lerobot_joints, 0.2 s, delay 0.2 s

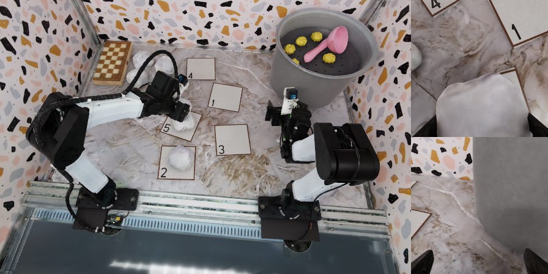R joints 1 89 13 60 0 -4, 365 -293 105, 96 2 -27, 4 -100 8, 92. L joints -33 94 53 -14 -2 -2, 340 92 84, 51 -29 -81, -50 -87 0, 76. Camera -169 -36 844, 45 2 -89, 5 -100 0
{"right_j1.pos": 0.8, "right_j2.pos": 89.1, "right_j3.pos": 12.9, "right_j4.pos": 60.2, "right_j5.pos": 0.1, "right_j6.pos": -4.4, "right_grip.pos": 100, "left_j1.pos": -32.8, "left_j2.pos": 93.8, "left_j3.pos": 52.5, "left_j4.pos": -13.7, "left_j5.pos": -1.6, "left_j6.pos": -2.1, "left_grip.pos": 83}

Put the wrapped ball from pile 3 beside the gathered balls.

{"right_j1.pos": 0.8, "right_j2.pos": 89.1, "right_j3.pos": 12.9, "right_j4.pos": 60.2, "right_j5.pos": 0.1, "right_j6.pos": -4.4, "right_grip.pos": 100, "left_j1.pos": -23.8, "left_j2.pos": 90.2, "left_j3.pos": 51.2, "left_j4.pos": -14.4, "left_j5.pos": -1.0, "left_j6.pos": -1.2, "left_grip.pos": 81}
